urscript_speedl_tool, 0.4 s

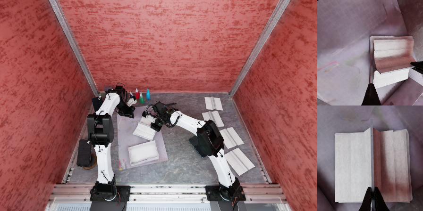R -33 837 499, -46 87 17, 39 3 92, 3. L -167 799 554, 39 92 4, 87 -35 -35, 0. Camera 891, 1 77 63, 100 -1 0

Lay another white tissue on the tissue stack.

speedl(in_tool([-0.001, 0.000, 0.001, 0.00, 0.00, 0.00]), a=5) # right
rq_move(255) # right
speedl(in_tool([0.000, 0.000, 0.000, 0.00, 0.00, 0.00]), a=5) # left
rq_move(255) # left
